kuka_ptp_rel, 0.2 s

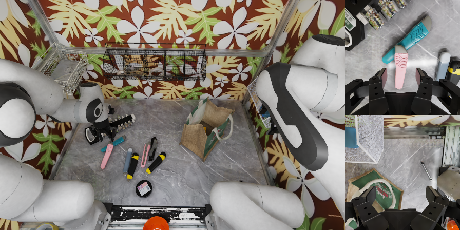R joints -7 -53 -10 -150 -9 99 33, 270 -411 381, 4 -2 -100, -100 0 -4, 85. L joints 1 -4 -2 -154 0 137 -42, 351 299 103, -22 1 -97, -7 -100 1, 49. Camera -114 -61 887, 63 0 -77, 2 -100 1

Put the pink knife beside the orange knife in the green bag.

L: PTP_REL {A1 0.00, A2 0.23, A3 0.00, A4 0.08, A5 0.02, A6 0.16, A7 -0.02}
